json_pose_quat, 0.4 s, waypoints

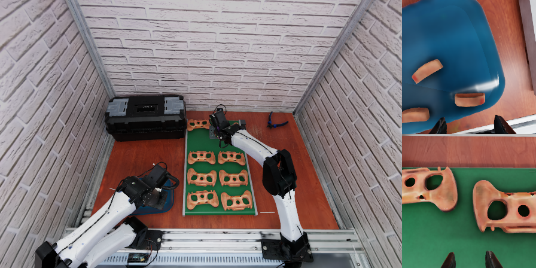R 516 -7 111, 66 8 -74, 11 -99 -2, 29. L 135 237 108, 22 -4 -97, -18 -98 0, 42. Camera -110 72 900, 60 1 -80, 6 -100 4
{"right": {"position": [0.516, -0.007, 0.111], "rotation": [0.027, -0.932, -0.047, -0.357], "gripper": 0.029}, "left": {"position": [0.135, 0.237, 0.108], "rotation": [0.009, 0.989, -0.090, 0.114], "gripper": 0.042}}

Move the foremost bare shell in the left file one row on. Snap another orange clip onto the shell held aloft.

{"right": {"position": [0.388, 0.005, 0.109], "rotation": [0.011, -0.953, -0.044, -0.299], "gripper": 0.030}, "left": {"rotation": [0.008, 0.989, -0.090, 0.115], "gripper": 0.041}}
